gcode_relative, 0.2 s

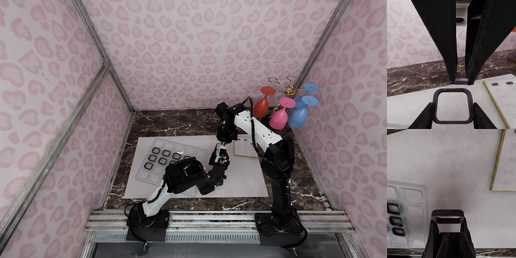R 357 -70 142, 0 11 -99, -13 -99 -11, 12. L 341 -54 97, 99 -13 -1, -13 -99 -10, 47. Camera -117 36 887, 60 6 -79, 4 -100 -5

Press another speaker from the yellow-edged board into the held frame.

T1 G91 G1 X-3.1 Y0.6 Z-6.2 A0.2 B-0.1 C0.0 S0.0
T2 G91 G1 X0.0 Y0.0 Z0.0 A0.0 B0.0 C0.0 S3.7
